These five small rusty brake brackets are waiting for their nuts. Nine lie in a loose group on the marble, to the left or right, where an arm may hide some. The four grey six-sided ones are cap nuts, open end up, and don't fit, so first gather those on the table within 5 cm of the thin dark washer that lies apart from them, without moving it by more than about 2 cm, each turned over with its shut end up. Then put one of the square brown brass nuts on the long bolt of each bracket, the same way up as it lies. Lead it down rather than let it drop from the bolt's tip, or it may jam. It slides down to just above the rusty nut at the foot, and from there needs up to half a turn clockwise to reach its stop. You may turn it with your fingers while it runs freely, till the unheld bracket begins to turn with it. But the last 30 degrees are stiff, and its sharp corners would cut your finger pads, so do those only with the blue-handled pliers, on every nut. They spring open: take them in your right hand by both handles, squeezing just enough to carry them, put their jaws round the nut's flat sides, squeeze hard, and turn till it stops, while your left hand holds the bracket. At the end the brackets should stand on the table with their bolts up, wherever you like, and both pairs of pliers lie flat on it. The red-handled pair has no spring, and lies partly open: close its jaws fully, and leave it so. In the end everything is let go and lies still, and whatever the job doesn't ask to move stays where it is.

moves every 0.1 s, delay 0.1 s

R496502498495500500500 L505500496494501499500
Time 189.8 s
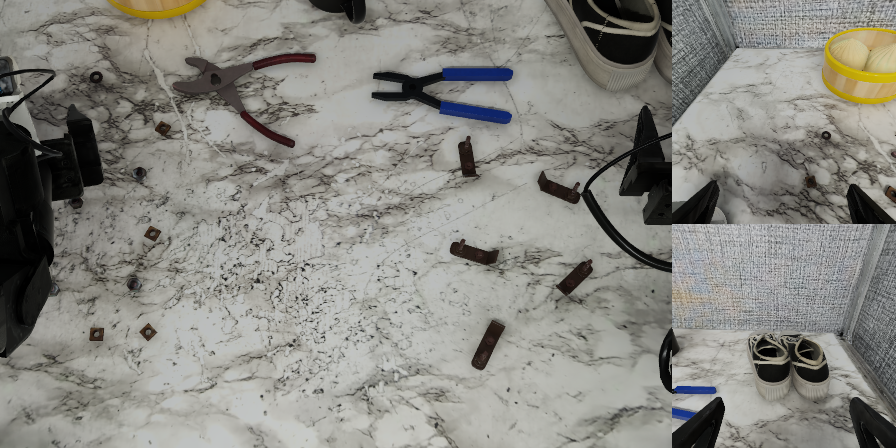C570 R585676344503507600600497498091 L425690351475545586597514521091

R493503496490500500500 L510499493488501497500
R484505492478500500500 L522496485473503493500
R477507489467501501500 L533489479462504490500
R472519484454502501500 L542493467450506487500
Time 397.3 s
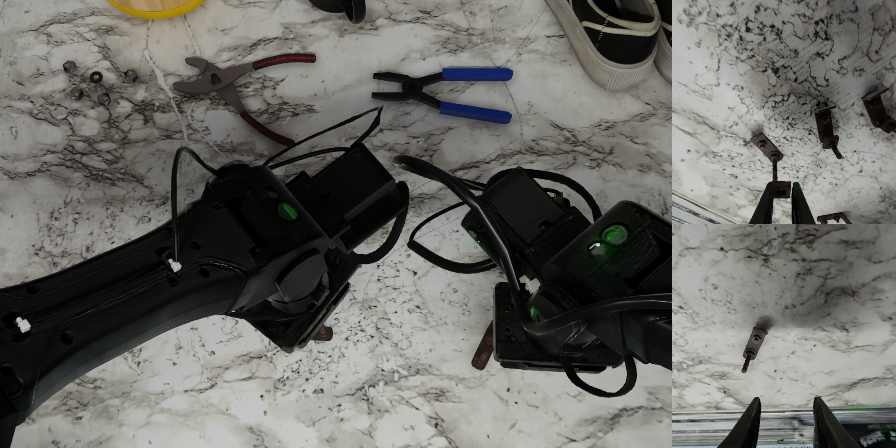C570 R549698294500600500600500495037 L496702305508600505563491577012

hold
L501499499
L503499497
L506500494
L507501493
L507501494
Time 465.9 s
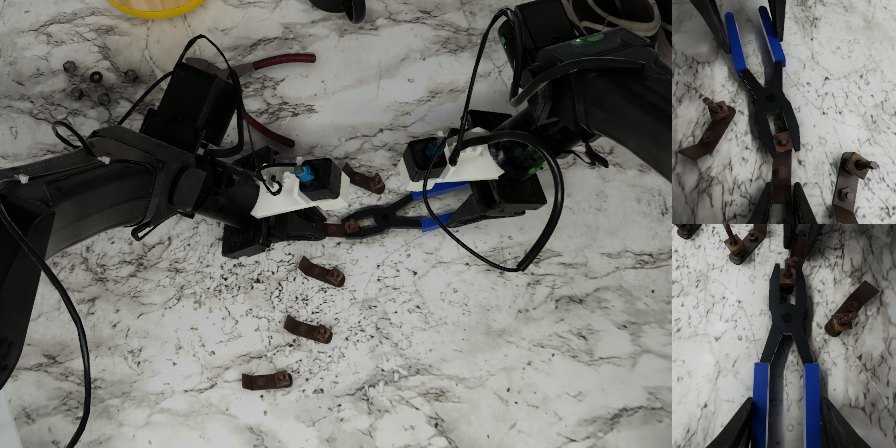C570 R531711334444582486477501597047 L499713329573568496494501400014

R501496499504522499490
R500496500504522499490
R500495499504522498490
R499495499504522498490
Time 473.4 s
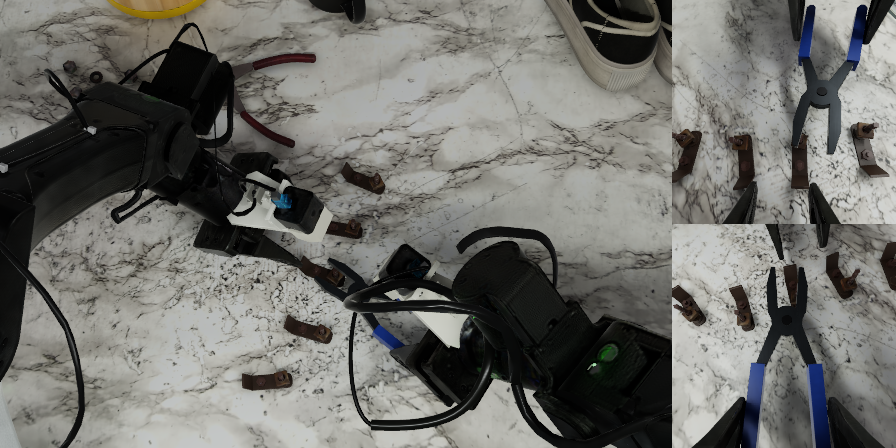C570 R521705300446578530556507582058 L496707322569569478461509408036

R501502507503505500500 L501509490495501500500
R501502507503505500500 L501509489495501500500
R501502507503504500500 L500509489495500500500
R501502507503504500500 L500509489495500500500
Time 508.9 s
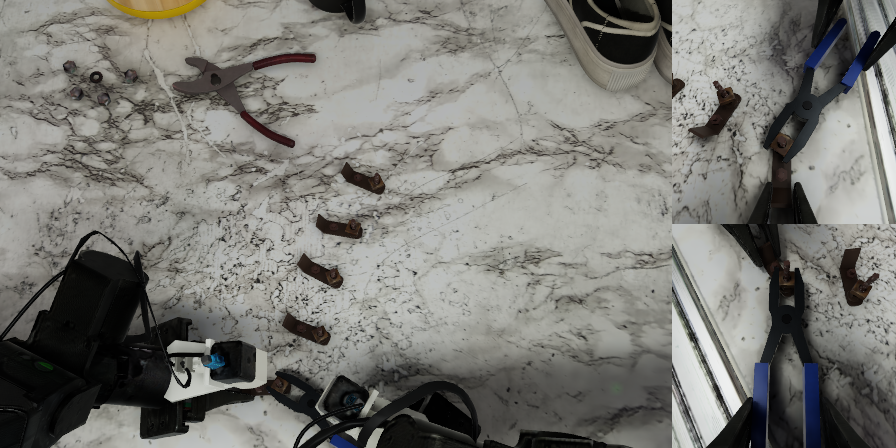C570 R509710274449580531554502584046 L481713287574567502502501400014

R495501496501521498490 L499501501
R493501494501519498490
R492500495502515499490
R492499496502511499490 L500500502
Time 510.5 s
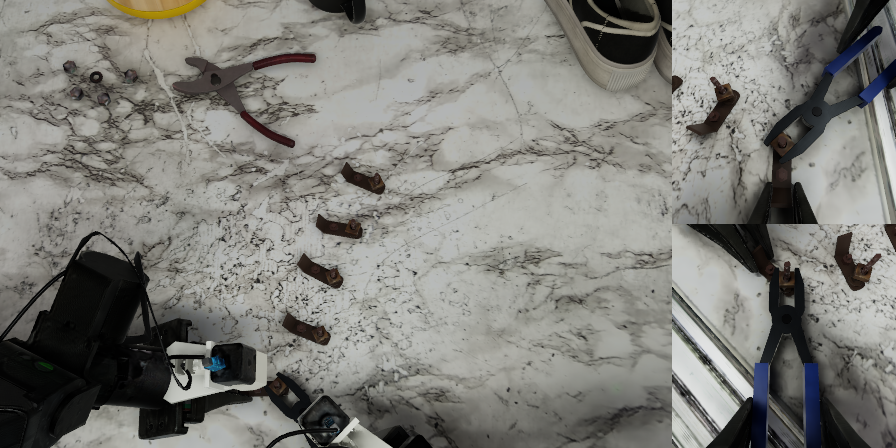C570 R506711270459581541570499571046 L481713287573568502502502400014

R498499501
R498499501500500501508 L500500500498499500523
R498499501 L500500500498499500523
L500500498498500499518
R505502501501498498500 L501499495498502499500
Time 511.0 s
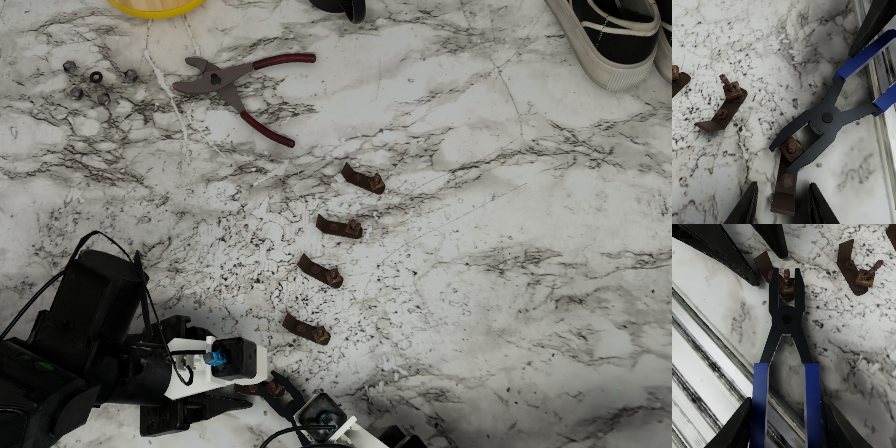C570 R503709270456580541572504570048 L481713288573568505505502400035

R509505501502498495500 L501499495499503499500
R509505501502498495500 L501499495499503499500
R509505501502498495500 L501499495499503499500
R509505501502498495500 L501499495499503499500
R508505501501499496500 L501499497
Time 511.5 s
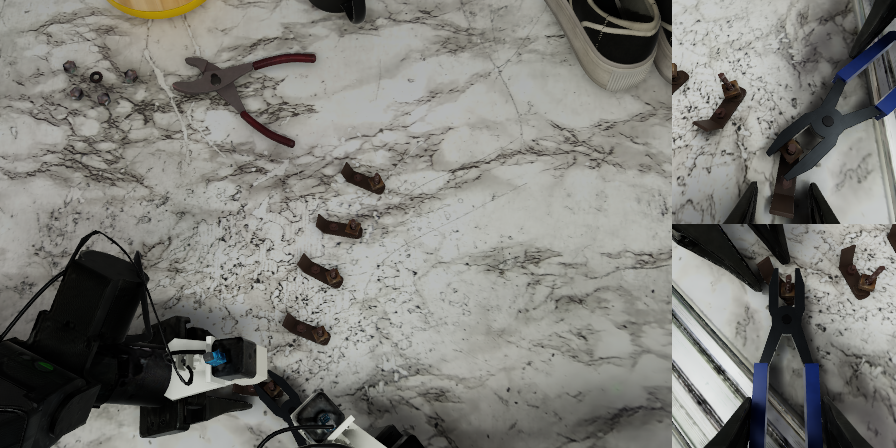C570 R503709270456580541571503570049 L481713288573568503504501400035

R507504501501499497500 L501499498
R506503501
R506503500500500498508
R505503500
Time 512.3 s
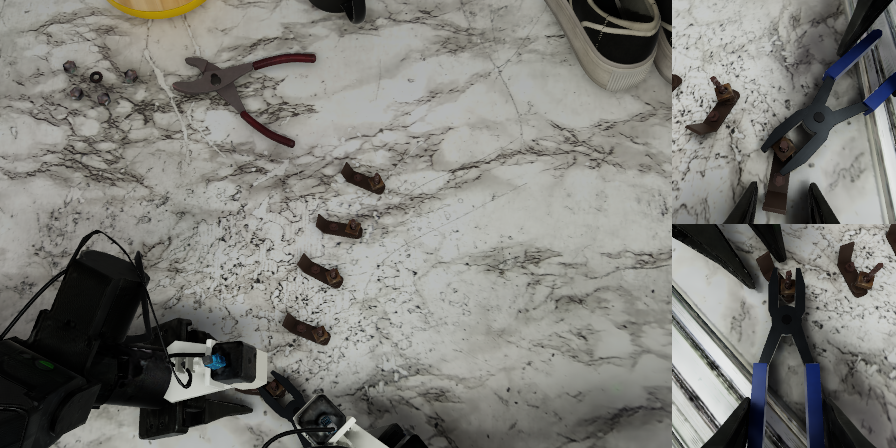C570 R504710270457580541570501571051 L481713287574568502502500400035

R502500499500500500500
R501497500
R499491500500500503508 L499496500
R496485500500500506500 L498492500
R492478500500500509509 L492481503500497501500
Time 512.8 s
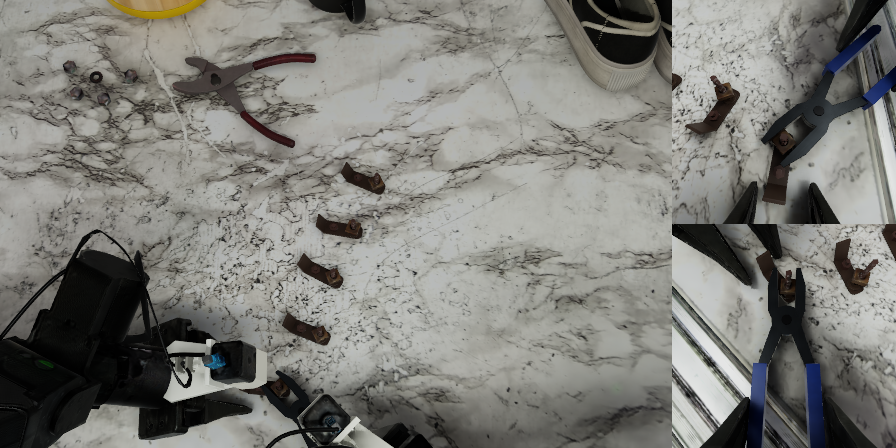C570 R506710270458581541570500571053 L481713287573568502503500400035

R486471500499500512500 L487471506499494502500
R484469500499500514500 L473463516496482507525
R484470499500500513500 L460462523491471512525
R490477503500500510508 L445465530486458516513
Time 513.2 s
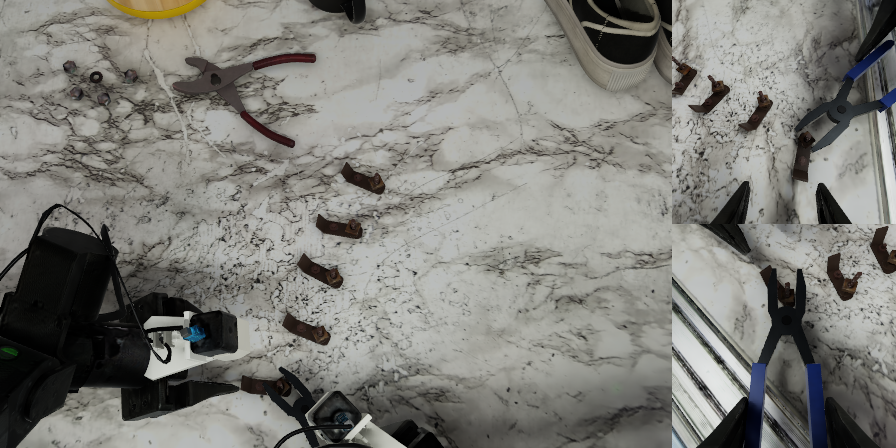C570 R506704270453578541570505571055 L476699295572568516517504402060

R497484508500500507500 L437468534482449518500
R512489518500500504509 L434472534481444517500
R524492527501499501500 L434472535482443516500
R532493532501498499500 L445481526485451513500
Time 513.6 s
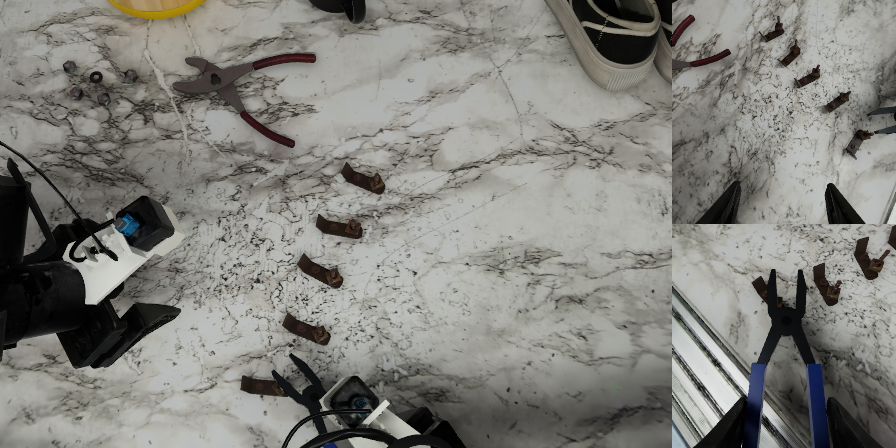C570 R512703275454578542572506569058 L459684310548579538562500422060

R533493532502496498500 L455489519488460511500
R533495531502494498500 L471499506492474508500
R532497530502493497500 L480503501494483505500
R523503523502492498500 L487503499497490504500
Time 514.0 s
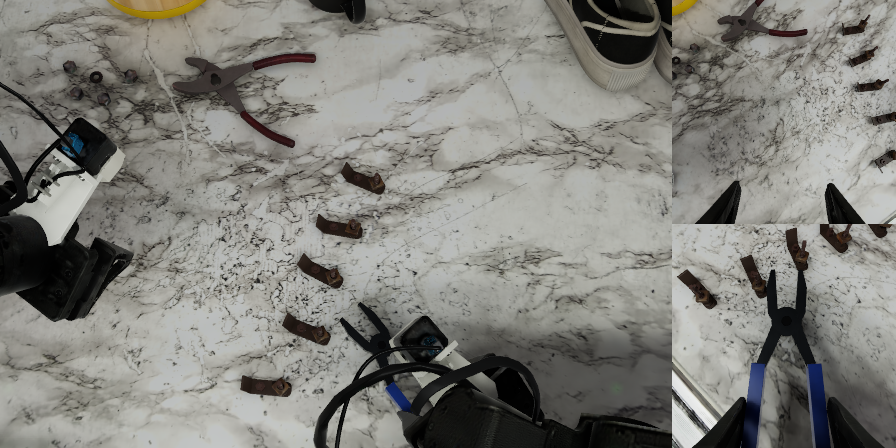C570 R528703287460580544575502566058 L450681315530586542582499443060

R514508517502491499500 L491501500499493503500
R501514508502491501500 L493500501500495503500
R490514505503492504500 L494500502500496503500
R481507506504494508500 L496499502500497502500
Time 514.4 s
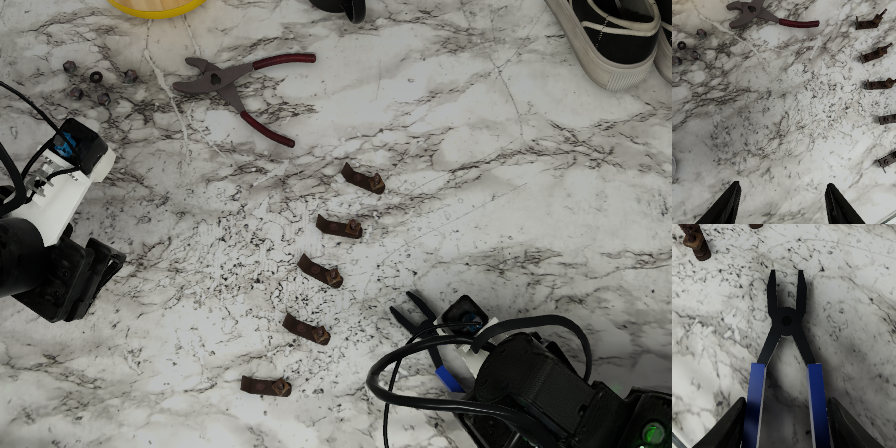C570 R537712289465585540573497569058 L448681315527587542584499446060

R478501509505495509500 L497499502
R481497508504496509500 L499499501
R485498506503497507500
R488498504502498505500
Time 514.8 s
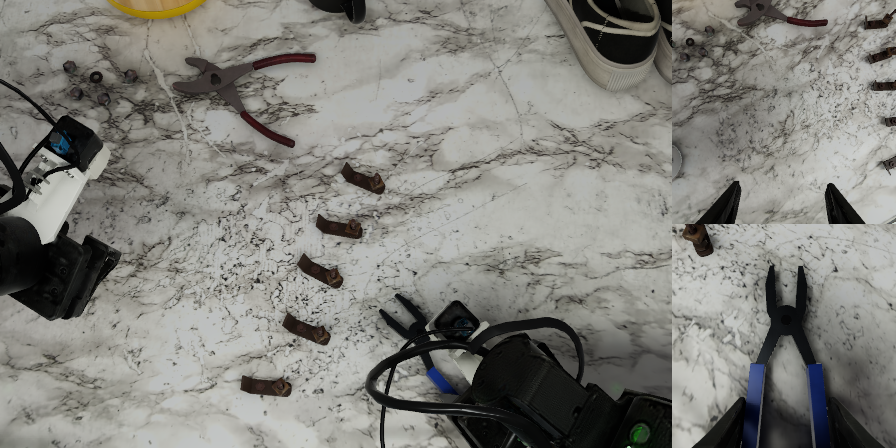C570 R534713291461582542571499570058 L447681315525587542586500448060

R490498503502498504500
R491498503501498504500
R491498502501498503500
R491498502501498503500
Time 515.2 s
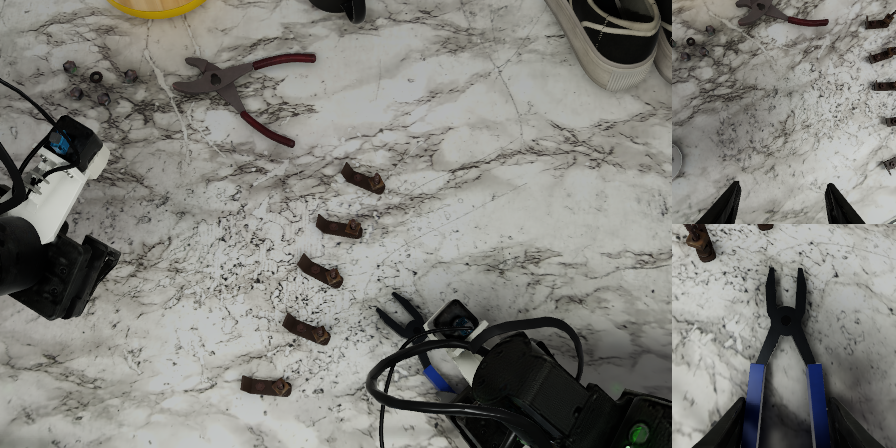C570 R533713291460582542571499570058 L447681315525587542586501448060

R491498503501498503500
R491498503501498503500
R491498502501498503500
R491497503501498504520
R491497502501498504520
R491497502501498503512
R492495503502499504500
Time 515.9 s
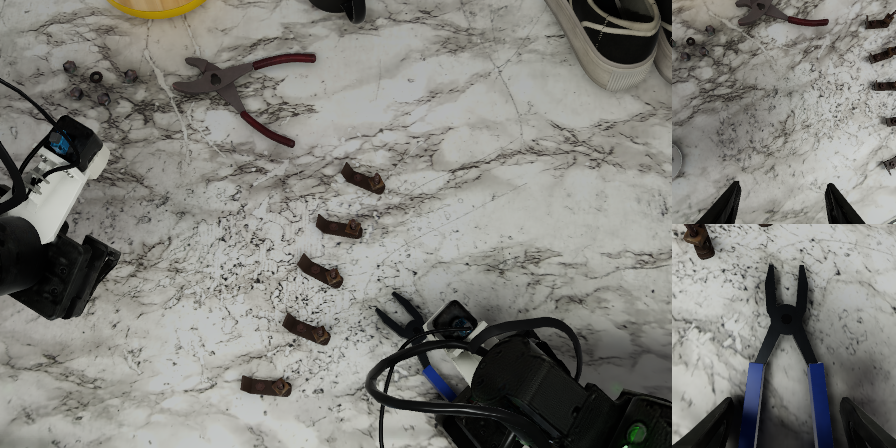C570 R533714291460582541571499571077 L447681315525587542586500448060

R493495503502499503500
R495495502
R496496501
R498497501
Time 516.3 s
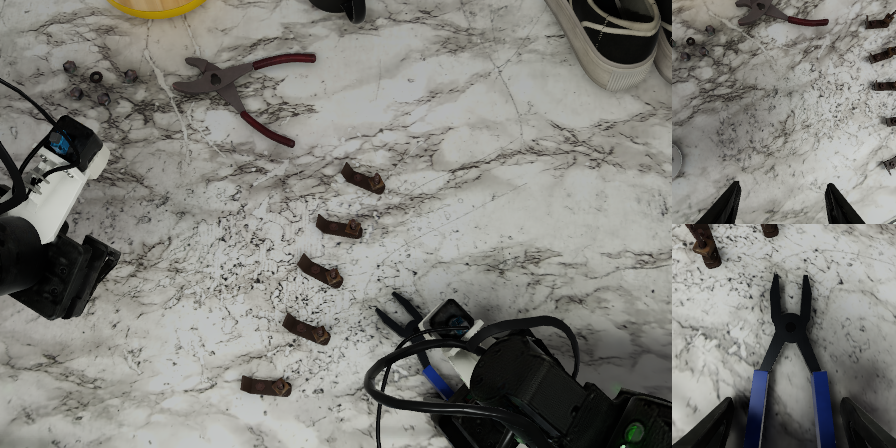C570 R532713292458580542570499571077 L447681315525587542586500448060

R499498501
R499498501
R499489501
R499481501
R495465507500499501500
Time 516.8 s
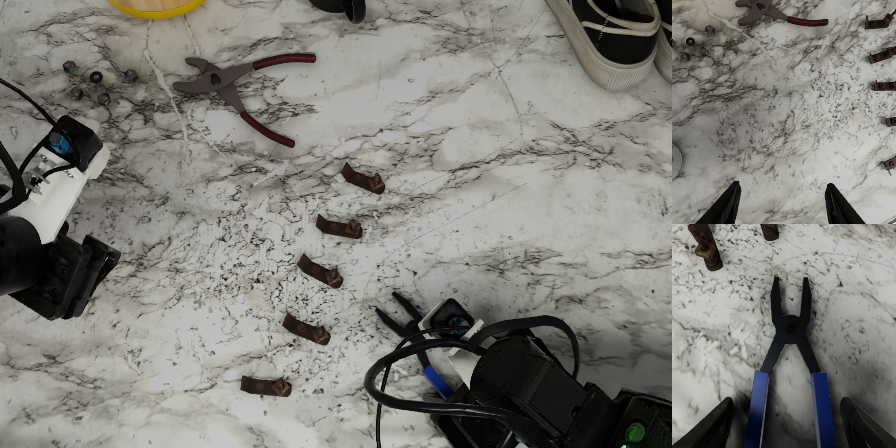C570 R532711292457580543570500571077 L447681315525587542586500448060

R491455513499497500500
R480464531498493499513
R471479544497489498513
R461496555497485498506
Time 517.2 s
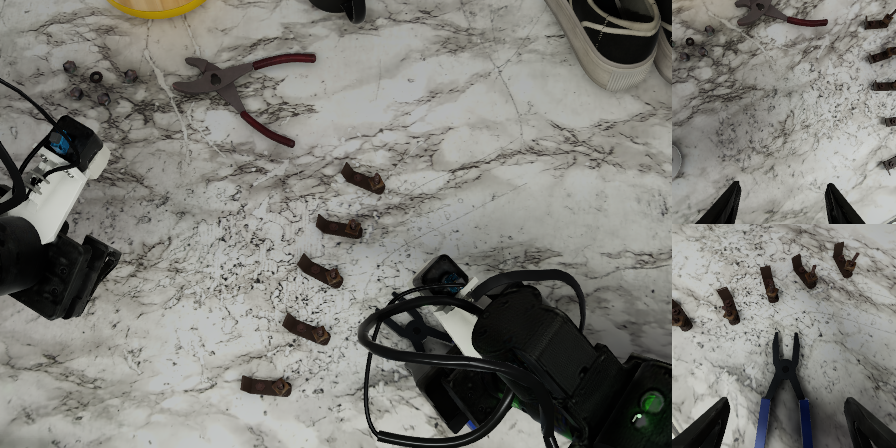C570 R525697302453577543569501572089 L447681315525587542586500448060

R452502559498481501500
R444493565501479506500
R439486570504478510500
R440487570505478510500
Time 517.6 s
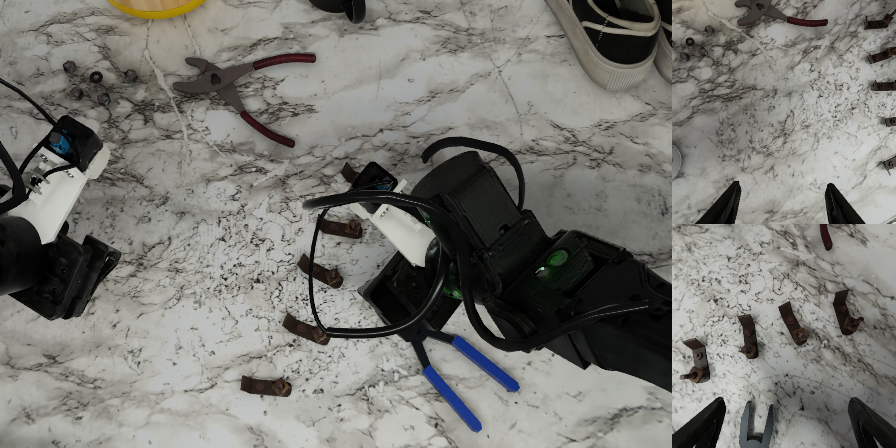C570 R511700324449580532558503582089 L447681315525587542586500448060

R443492567505479509500
R445495565505480509500
R446497564504480509500
R449500561504481508500
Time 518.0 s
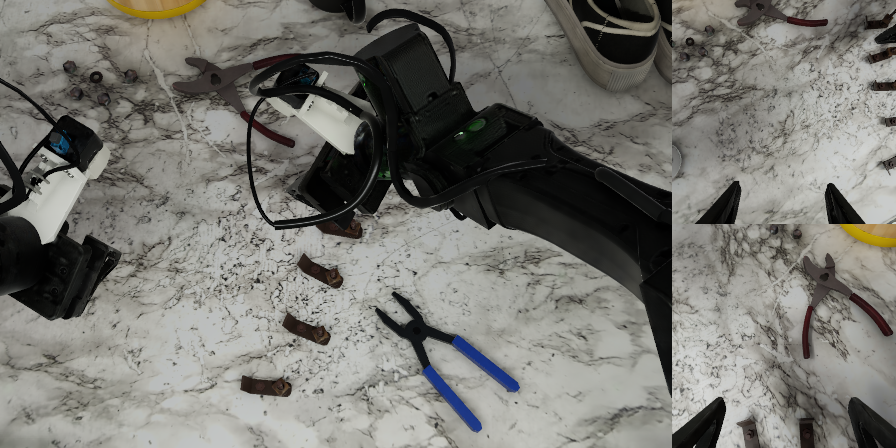C570 R492697350436571529542501591089 L447681315525587542586500448060

R452503559503482507500
R459512545501484505500
R465521534499487503500
R476533515496491500500
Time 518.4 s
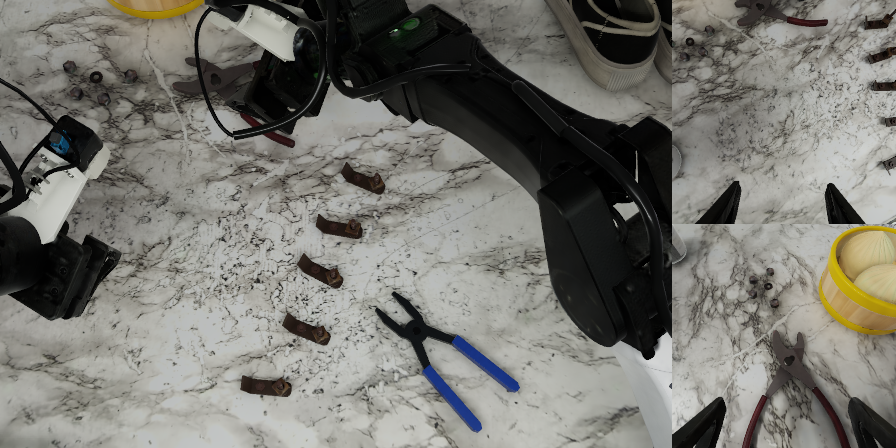C570 R476696372426563525528495596089 L447681315525587542586500448060

R483539504495494499500
R491537496494496498500
R493530495495497499500
R495520496496498499500
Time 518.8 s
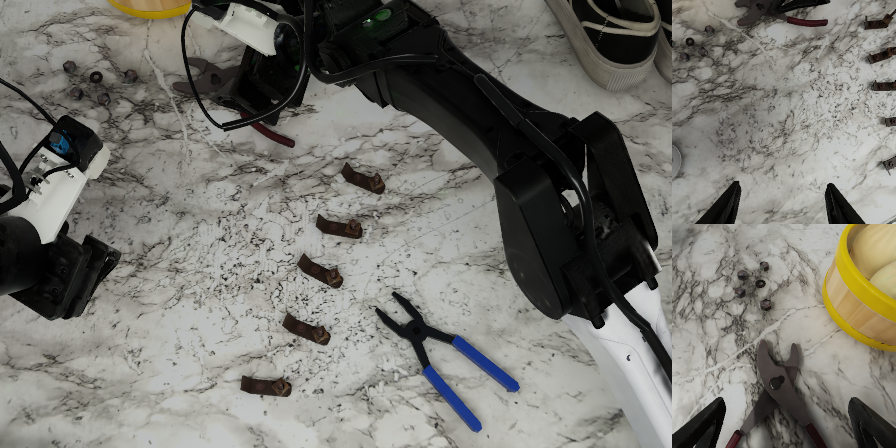C570 R473706375426564522526497597089 L447681315525587542586500448060

R495514496497498500500
R495513496497498500500
R496515495497498500500
R496516495497498500500
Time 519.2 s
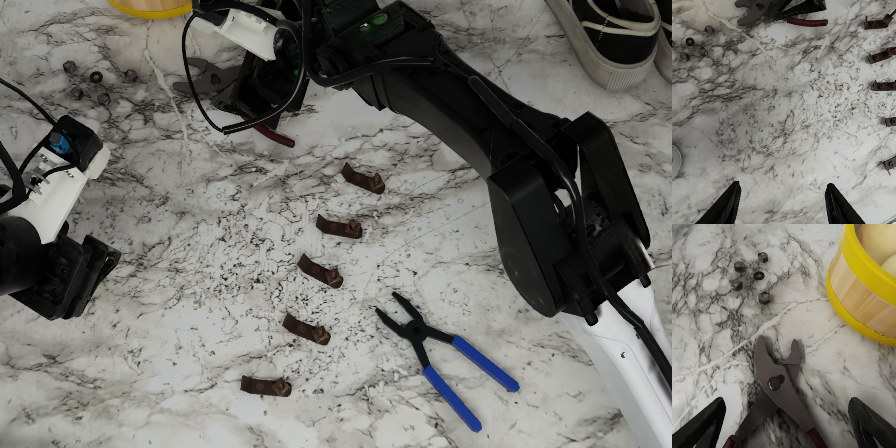C570 R472708375426564521526497597089 L447681315525587542586500448060

R496517495498498500500
R496516495498498501500
R496517494497498500500
R497518493497498500500
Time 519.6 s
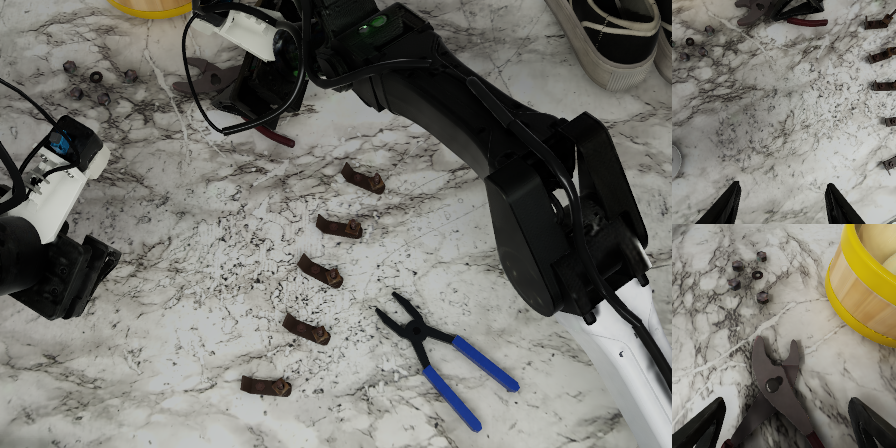C570 R472708376426563522526496597089 L447681315525587542586500448060

R498518492496498499500
R497517492496498499500
R498517492496498499500
R498517492496498499500
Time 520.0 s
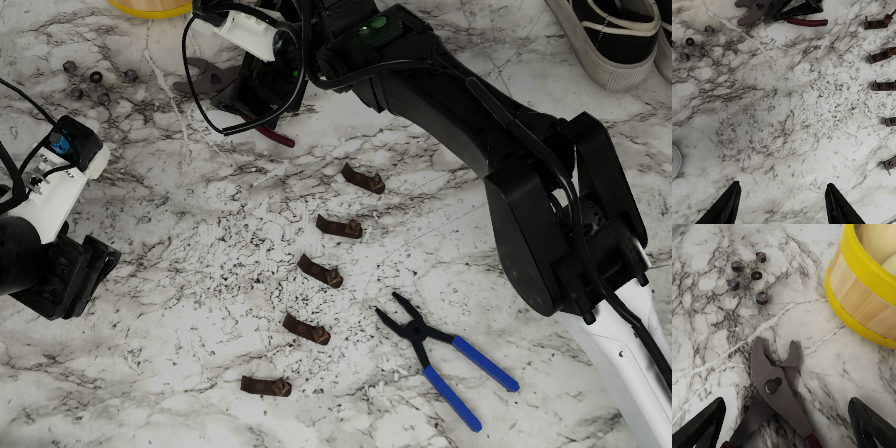C570 R472709376426563522525497597089 L447681315525587542586500448060

R498515493496498499500
R498509494
R498503496
R499499498
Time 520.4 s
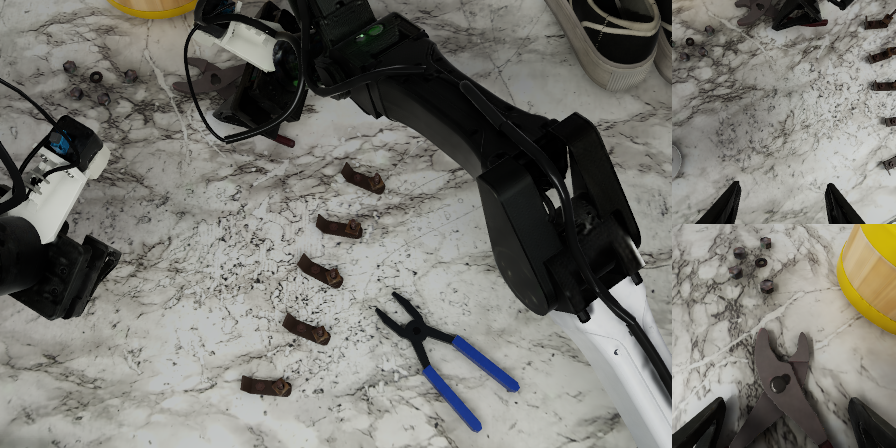C570 R471713374426564519524499597089 L447681315525587542586500448060

hold
hold
hold
hold
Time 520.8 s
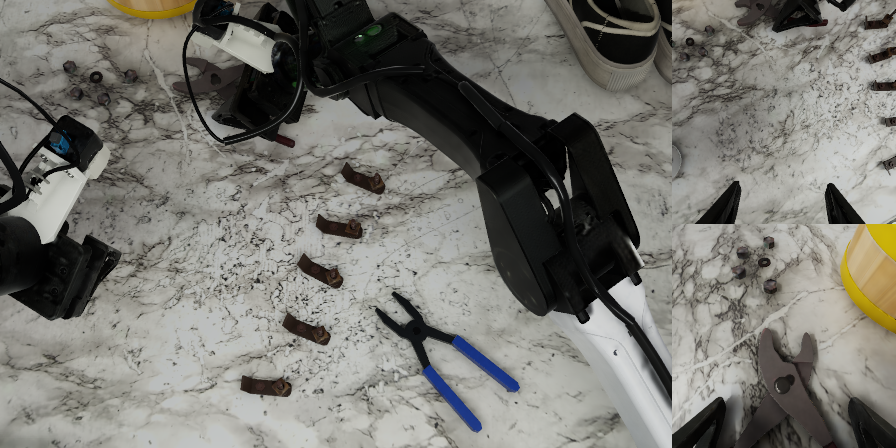C570 R471713373426565518524500597089 L447681315525587542586500448060

hold
R500499501501500501467
R500499501501500501467
R500500501501501500482
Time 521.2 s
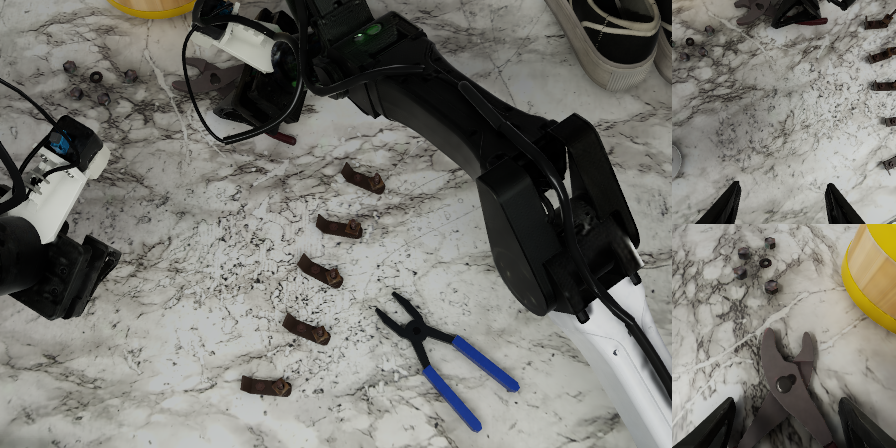C570 R471713374425564518523500597058 L447681315525587542586500448060

R501502500
R501502501
R502502501
R502501501500501500486
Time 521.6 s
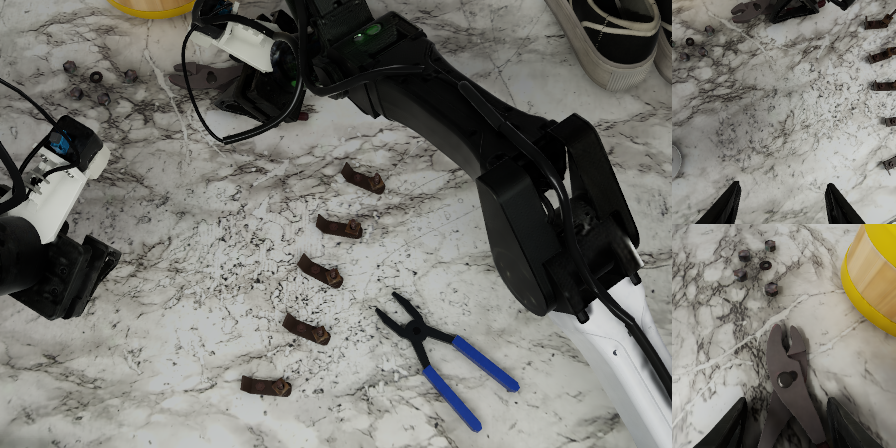C570 R471713374425564518523500597057 L447681315525587542586500448060

R502501501500501500486
R502501499499500499492
R502502497
R502502497
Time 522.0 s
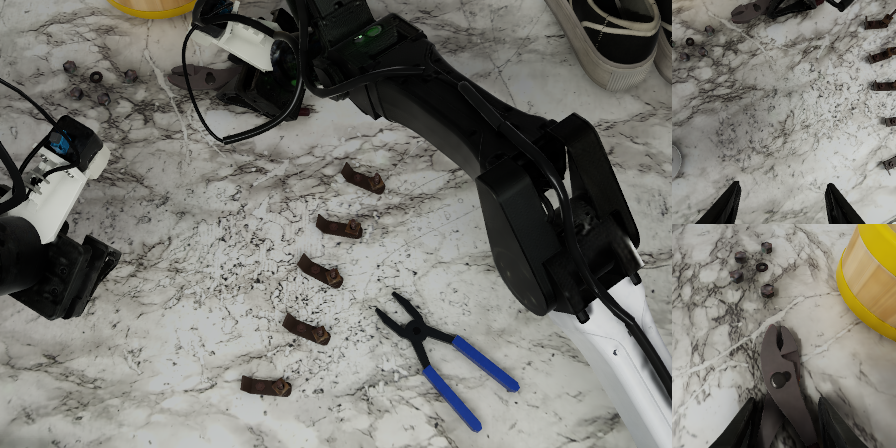C570 R471712374425563520524498597044 L447681315525587542586500448060

R502502497
R502501497498500499488
R502502497498500499488
R502502497498500499492
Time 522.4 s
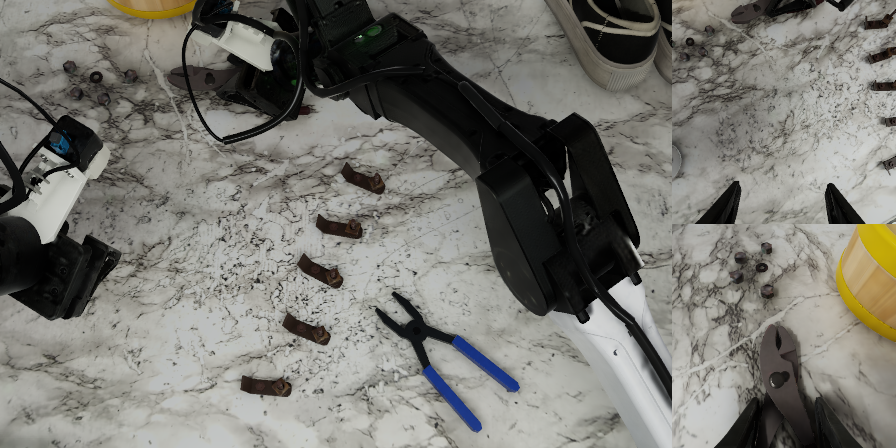C570 R471712375425563520524498597038 L447681315525587542586500448060

R502502497498500499494
R502502497498500499494
R502502497498500499494
R501502498498500499504
R501501498
R501502498
R501501498
R501501498
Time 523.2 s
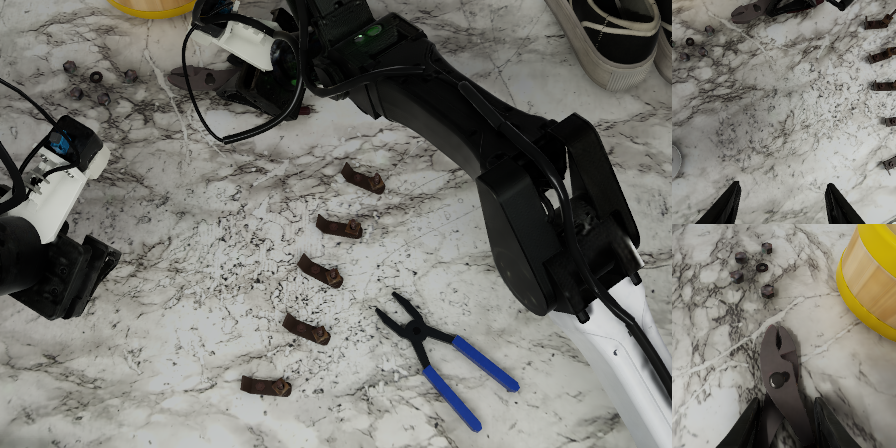C570 R471712374425564519524498597038 L447681315525587542586500448060

R501501498
hold
hold
hold
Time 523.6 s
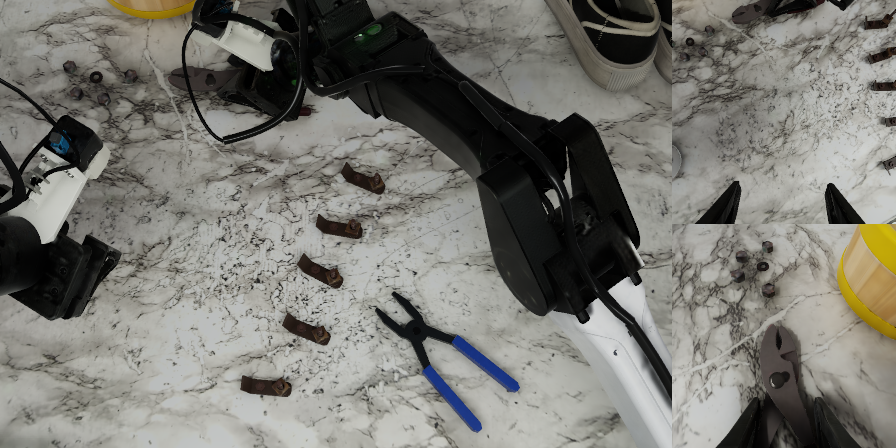C570 R471712374425564519524498597038 L447681315525587542586500448060

R500501499500500500540
R500501499500500500540
R500500502501500501526
R501500508503502501500
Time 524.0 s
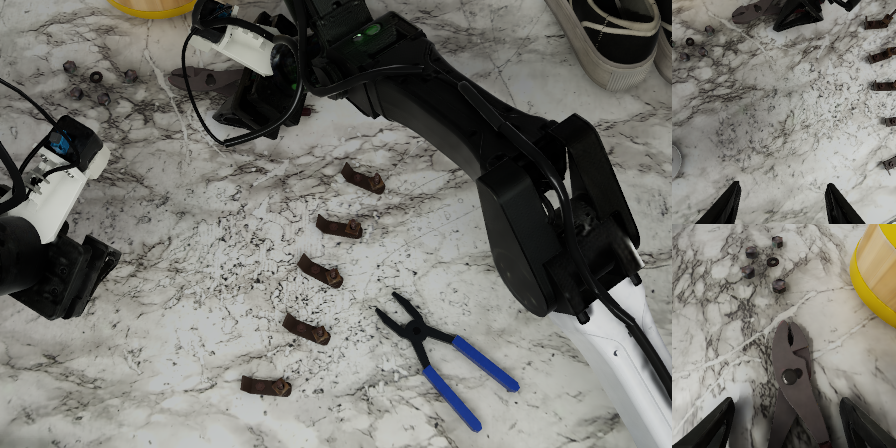C570 R471713372426565515522502598078 L447681315525587542586500448060

R501500508503502501500
R500500508504502501500
R501500509504502500500
R500500508503502500500
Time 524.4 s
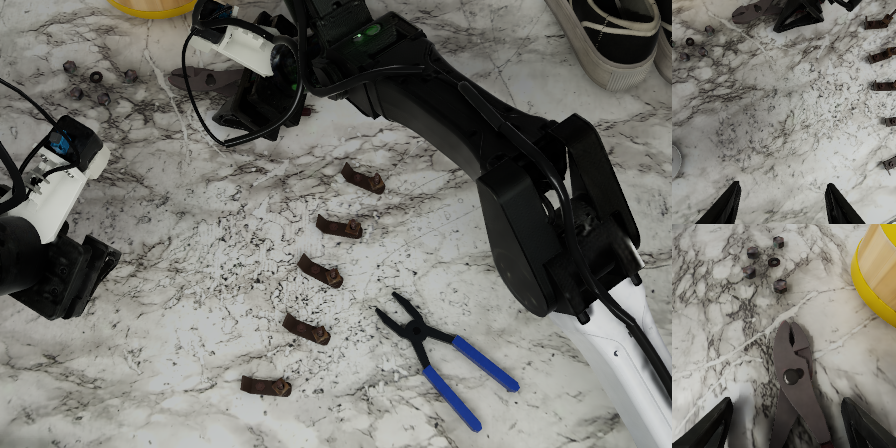C570 R471713372425565515522502598079 L447681315525587542586500448060

R500500508503502500500
R500500507503502501500
R501494506503502501500
R501488504503501501500
R506472496
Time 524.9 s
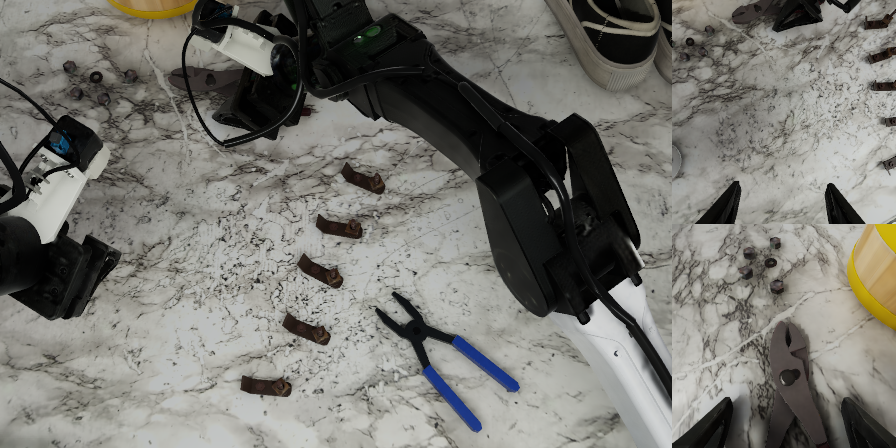C570 R471713372425565517522501597079 L447681315525587542586500448060

R511456490
R518439480
R521422477503499503500
R517421481504499505500
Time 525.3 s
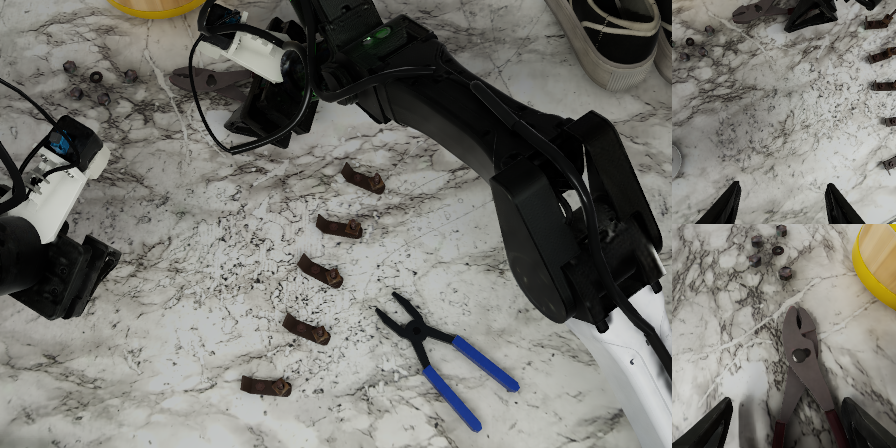C570 R477708366430569515524503597079 L447681315525587542586500448060

R512428488506499506500
R505449496506498506500
R502470498504498505500
R500479501503498504500
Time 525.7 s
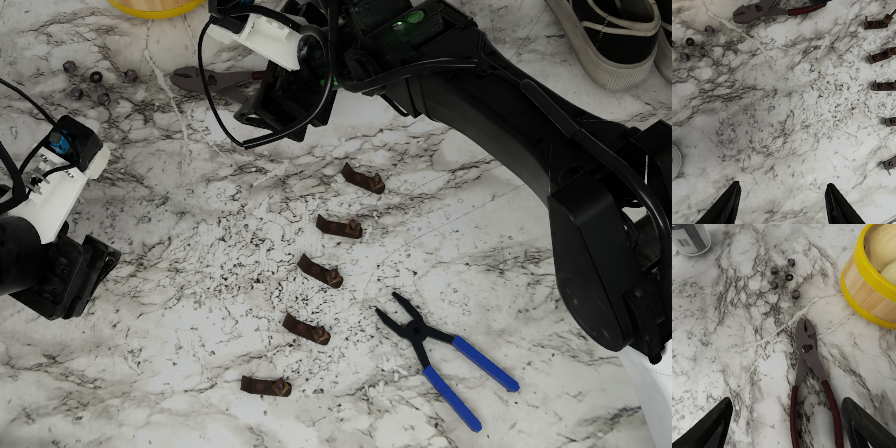C570 R480695362429568517525501597079 L447681315525587542586500448060

R499478501503498504500
R498475503504498505500
R497474504505498506500
R497474504505498506500
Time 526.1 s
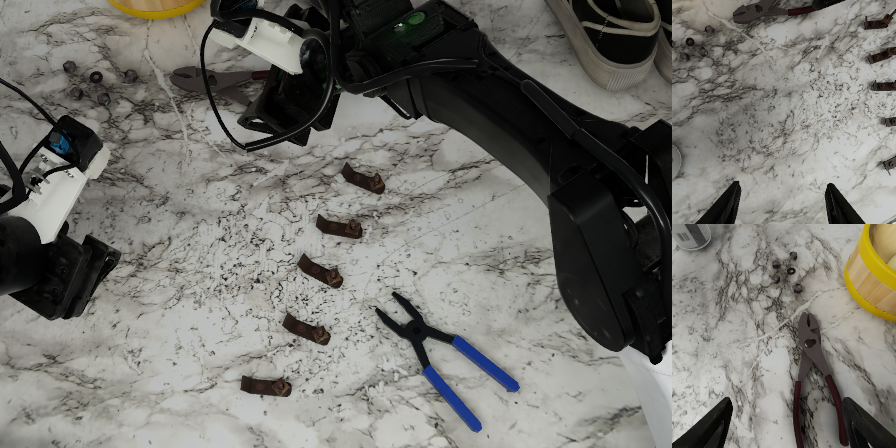C570 R481696362429569517525502597079 L447681315525587542586500448060

R496475503505498505500
R495479502504498505500
R495486501503498504500
R495493501502498502500
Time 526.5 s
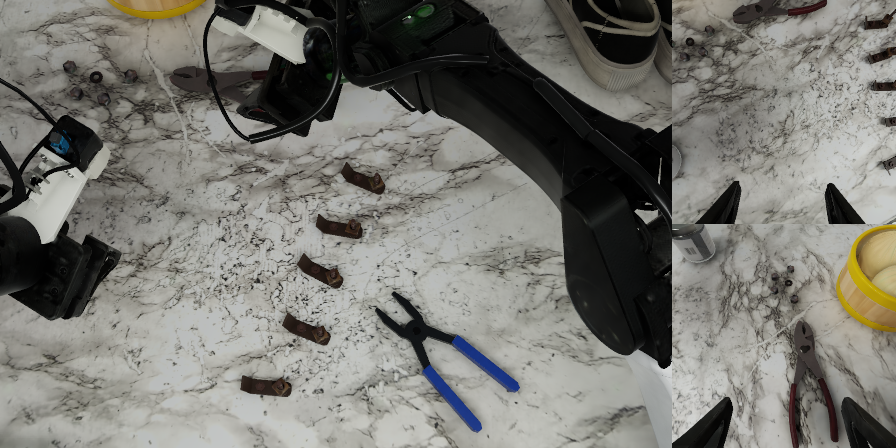C570 R481690363426565518524501597079 L447681315525587542586500448060

R497498501
R498499501
R499503500
R500505499
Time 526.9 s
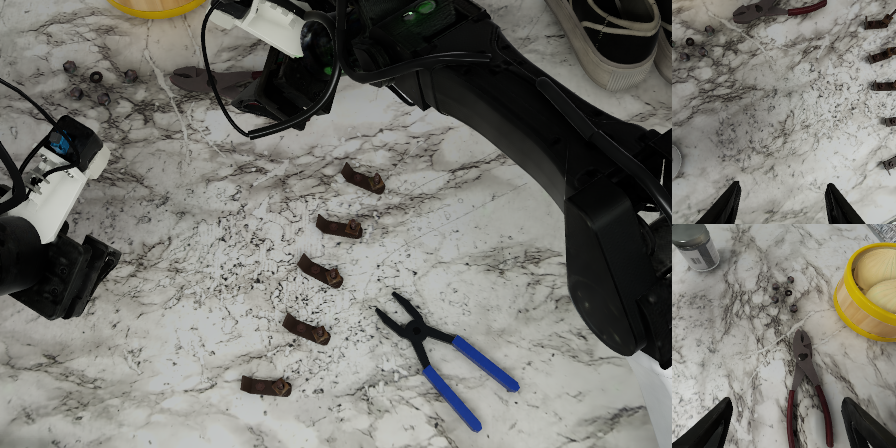C570 R480688363425564518523499597079 L447681315525587542586500448060

R500505499
R500505499
R500505499
R500505500
R500504500
R501504500
R501506499
R501507499
